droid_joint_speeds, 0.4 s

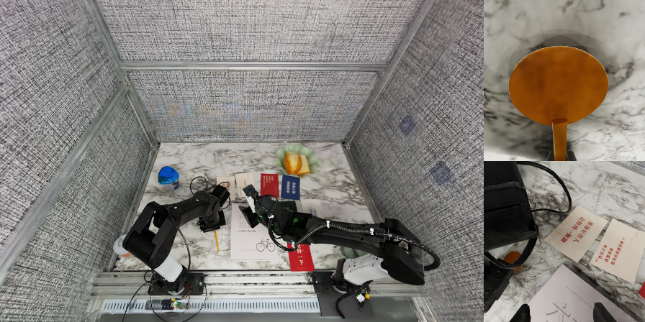R joints 64 83 51 -2 19 13, 240 45 178, 66 55 -52, 64 -77 0, 46. L joints -29 92 47 -45 0 -44, 213 182 13, 0 -1 -100, 24 -97 1, 6. Camera -128 68 889, 64 -1 -77, -1 -100 0

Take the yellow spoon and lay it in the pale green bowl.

[0.00, 0.00, 0.00, 0.00, 0.00, 0.00, 0.52, 0.01, 0.03, 0.44, -0.63, 0.01, -0.04, 1.00]
